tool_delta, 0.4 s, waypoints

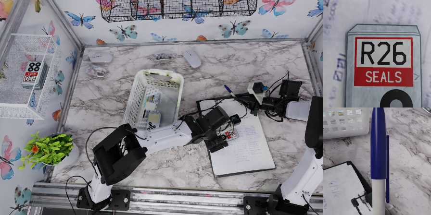R 226 792 393, -89 23 39, 40 0 92, 7. L 137 816 247, 49 86 16, 32 0 -95, 85. Camera 854, -10 90 42, 99 11 0

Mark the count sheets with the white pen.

R494495489500501501493 L507503525500506500501
